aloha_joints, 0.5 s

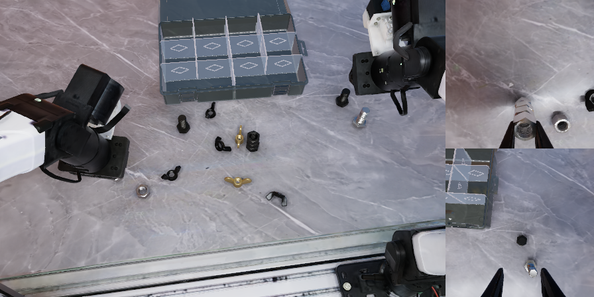R joints -1 72 52 -34 0 -1, 327 -308 134, 58 -1 -82, 0 -100 0, 40. L joints -33 83 50 -40 -4 -17, 252 156 57, 28 -8 -96, -26 -96 0, 23. Camera -101 6 706, 48 -7 -87, -14 -99 0
[-0.573, 1.450, 0.871, -0.697, -0.070, -0.299, 0.24, -0.010, 1.260, 0.900, -0.590, -0.002, -0.015, 0.42]

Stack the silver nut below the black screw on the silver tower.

[-0.571, 1.456, 0.867, -0.698, -0.068, -0.298, 0.20, -0.010, 1.260, 0.900, -0.590, -0.002, -0.015, 0.42]
